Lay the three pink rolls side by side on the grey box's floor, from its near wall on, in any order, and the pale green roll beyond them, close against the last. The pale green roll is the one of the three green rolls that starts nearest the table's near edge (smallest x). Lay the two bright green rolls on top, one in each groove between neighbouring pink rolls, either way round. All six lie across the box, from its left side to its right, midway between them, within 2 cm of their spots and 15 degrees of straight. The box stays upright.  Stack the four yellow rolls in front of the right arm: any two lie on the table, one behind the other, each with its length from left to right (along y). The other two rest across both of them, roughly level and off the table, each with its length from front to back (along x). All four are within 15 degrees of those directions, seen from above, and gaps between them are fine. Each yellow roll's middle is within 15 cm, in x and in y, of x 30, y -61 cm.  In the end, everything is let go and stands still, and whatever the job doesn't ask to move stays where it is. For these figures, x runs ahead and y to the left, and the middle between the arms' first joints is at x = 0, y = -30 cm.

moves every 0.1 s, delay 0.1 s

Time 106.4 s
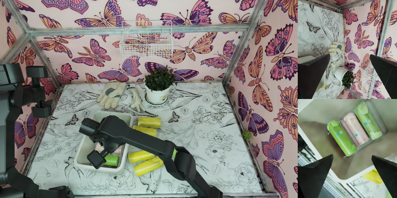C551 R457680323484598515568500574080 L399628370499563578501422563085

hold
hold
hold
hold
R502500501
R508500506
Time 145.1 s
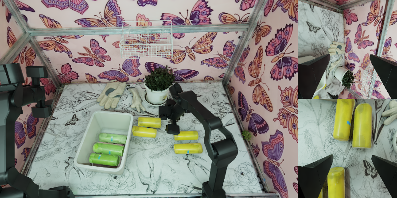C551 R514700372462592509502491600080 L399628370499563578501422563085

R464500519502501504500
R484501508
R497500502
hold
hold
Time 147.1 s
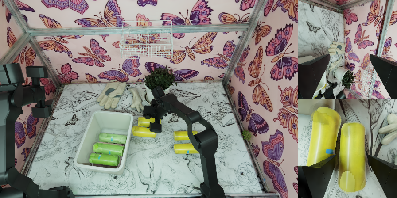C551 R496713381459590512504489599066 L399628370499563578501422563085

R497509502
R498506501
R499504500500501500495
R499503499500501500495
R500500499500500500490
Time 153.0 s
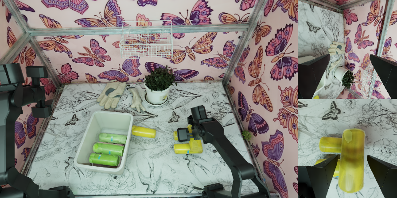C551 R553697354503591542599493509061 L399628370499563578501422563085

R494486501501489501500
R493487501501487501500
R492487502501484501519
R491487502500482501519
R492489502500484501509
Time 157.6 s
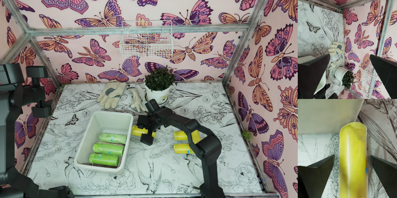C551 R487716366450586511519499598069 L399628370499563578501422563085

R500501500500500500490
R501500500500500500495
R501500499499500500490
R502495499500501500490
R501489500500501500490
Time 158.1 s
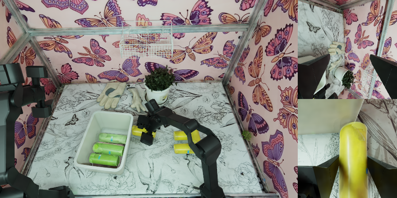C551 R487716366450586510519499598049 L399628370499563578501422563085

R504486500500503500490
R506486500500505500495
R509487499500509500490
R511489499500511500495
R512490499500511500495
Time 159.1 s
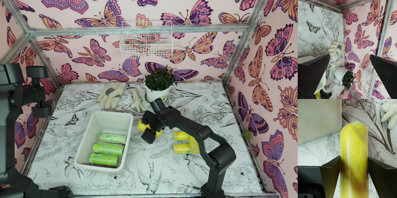C551 R495707365456586525548499588043 L399628370499563578501422563085

R504497500500506500500
R504497500500507500500
R504498500500506500500
R502498500
hold
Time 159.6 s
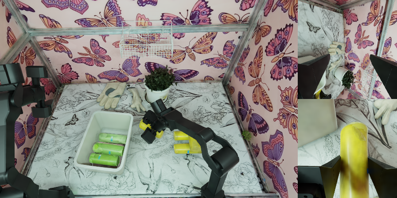C551 R497706365459586529556499583043 L399628370499563578501422563085

hold
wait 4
R503499500500502500500
R511494498499507499500
R522488496498515499500
R533483493497524499500
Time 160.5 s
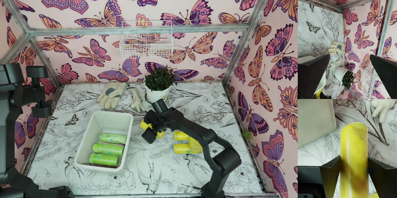C551 R501703365462587532564500577043 L399628370499563578501422563085

R541480490497529498500
R546479487498532499500
R548479485500533500500
R548480482501533500500
R545483482501531500500
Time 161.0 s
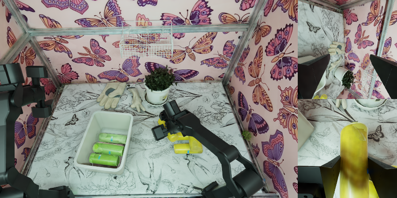C551 R523692358485588545594499533043 L399628370499563578501422563085

R539487483502527501500
R529490486503520501500
R517494491502512500500
R507498497500505500500
hold
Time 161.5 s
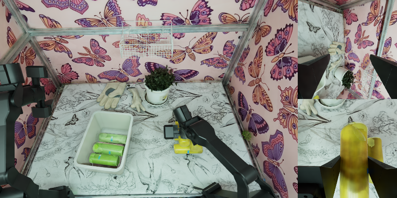C551 R536688353499586550600499504043 L399628370499563578501422563085

hold
hold
hold
R500505501
R500512501
R500516501
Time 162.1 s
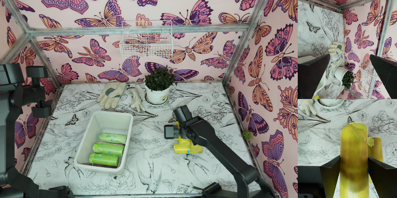C551 R536689353499586550600499503043 L399628370499563578501422563085

R500515502
R500515502
R500516501
R500516500
R501515500
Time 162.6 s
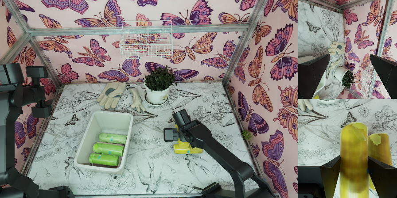C551 R536697354499586550600499503043 L399628370499563578501422563085

R500515500
R500516500
R500510500
R500506500
R500505500
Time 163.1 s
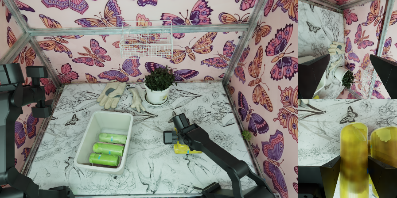C551 R536702354499586550600499503043 L399628370499563578501422563085

R500503500500500500514
R501502499500500500514
R500501499500500500509
hold
R500494499
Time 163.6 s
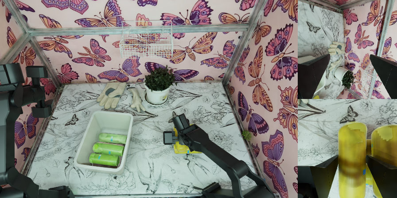C551 R536703354499586551600499503056 L399628370499563578501422563085

R501488499
R500484501
R500485500
R500485500
R500485500
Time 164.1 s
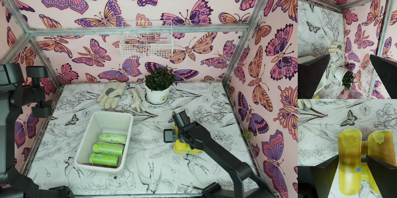C551 R536697354499586551600499503056 L399628370499563578501422563085

R500485500
R500486500
R500486500500500500524
R501485500500500500524
R500485499500500500512
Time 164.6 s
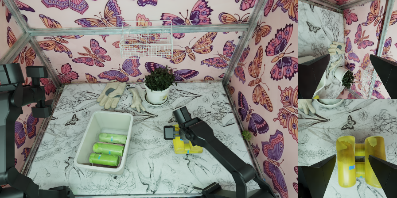C551 R536690354499586550600499503083 L399628370499563578501422563085

R500484500
R500488500
R500494500
hold
hold
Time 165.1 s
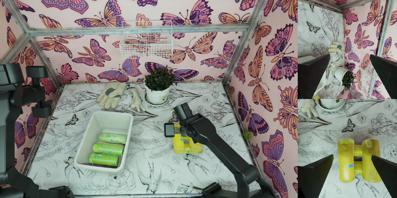C551 R536685354499586551600499503079 L399628370499563578501422563085

hold
hold
hold
hold
hold
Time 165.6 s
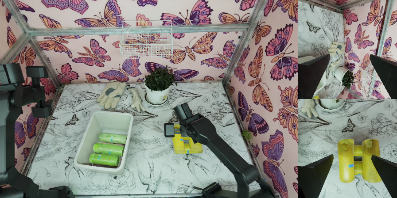C551 R536685354499586551600499503079 L399628370499563578501422563085

hold
hold
hold
hold
hold
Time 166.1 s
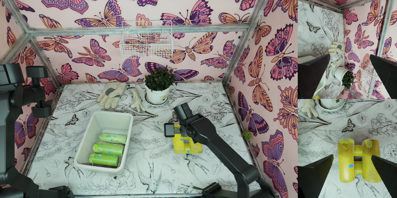C551 R536685354499586551600499503079 L399628370499563578501422563085

hold
hold
hold
hold
hold
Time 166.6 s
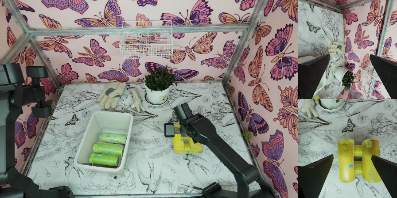C551 R536685354499586551600499503079 L399628370499563578501422563085

done
